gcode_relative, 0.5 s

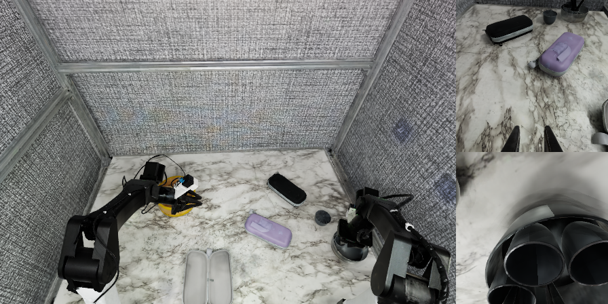R 246 -422 51, 0 1 -100, -41 -91 0, 23. L 387 100 142, 7 -89 -45, -100 -9 2, 21. Camera -64 19 864, 69 -4 -72, -5 -100 1

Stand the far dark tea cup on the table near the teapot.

T1 G91 G1 X0.3 Y-0.4 Z-0.8 A-0.1 B-0.1 C-0.2 S18.7
T2 G91 G1 X0.0 Y0.0 Z0.0 A0.0 B0.0 C0.0 S22.3
